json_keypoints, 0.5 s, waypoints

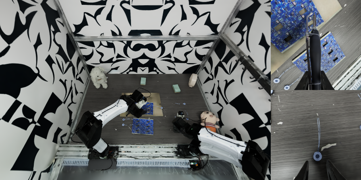R 170 -237 28, 52 -6 -85, -10 -100 1, 33. L 227 54 118, 5 -36 -93, -66 -71 23, 18. Camera -131 93 900, 60 -2 -80, -3 -100 0
{"right": {"points": [107.7, -230.0, 130.4, 172.6, -211.3, 27.8, 167.5, -263.5, 28.5]}, "left": {"points": [220.3, 97.1, 230.2, 214.0, 40.6, 122.8, 239.4, 67.8, 113.8]}}

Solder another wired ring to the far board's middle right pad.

{"right": {"points": [112.0, -229.9, 127.0, 184.8, -212.3, 29.5, 177.5, -265.4, 29.3]}, "left": {"points": [220.3, 97.2, 230.3, 220.1, 47.1, 120.7, 233.3, 61.3, 116.0]}}
